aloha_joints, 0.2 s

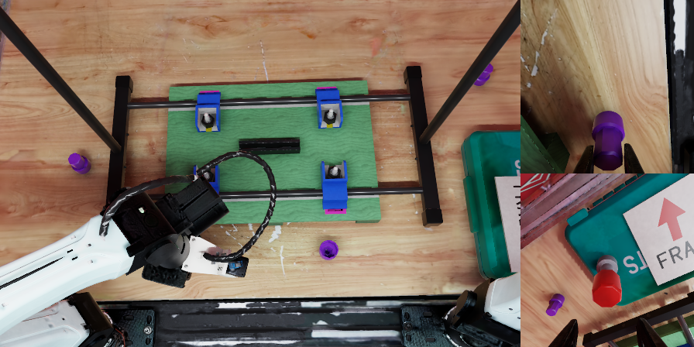R joints -24 104 99 -86 0 95, 298 -448 174, 0 0 -100, -86 51 0, 49. L joints -52 74 42 -58 -1 52, 116 156 49, 1 -1 -100, -97 24 -1, 21. Camera -7 3 846, 32 3 -95, -1 -100 -3
[-0.915, 1.288, 0.731, -1.006, -0.010, 0.910, 0.23, -0.426, 1.810, 1.726, -1.498, -0.003, 1.656, 0.53]

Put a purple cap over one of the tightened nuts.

[-0.911, 1.286, 0.758, -1.062, -0.012, 0.910, 0.11, -0.426, 1.810, 1.726, -1.498, -0.003, 1.656, 0.53]
